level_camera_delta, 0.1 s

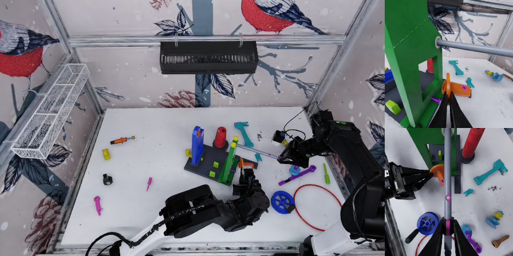R 335 706 447, -47 86 19, 38 1 92, 20. L 199 782 440, 1 5 100, 100 -8 0, 6. Camera 876, 0 76 65, 100 0 0

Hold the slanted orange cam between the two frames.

R493500503500500500495 L500500500500500500494
